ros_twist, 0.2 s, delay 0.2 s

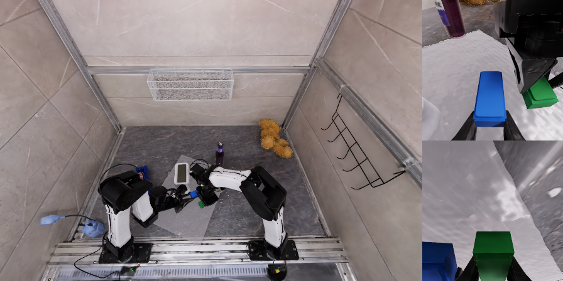R 208 -18 17, -12 16 -98, -84 -54 1, 30. L 238 54 16, 40 -82 -41, -90 -44 1, 30. Camera -105 -39 866, 64 -2 -76, -2 -100 1

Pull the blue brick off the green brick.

right_twist: {linear: {x: -0.005, y: 0.000, z: -0.005}, angular: {x: 0.00, y: 0.03, z: 0.00}}
right_gripper: {position: 0.044}
left_twist: {linear: {x: 0.001, y: 0.000, z: 0.002}, angular: {x: 0.00, y: 0.00, z: 0.00}}
left_gripper: {position: 0.044}
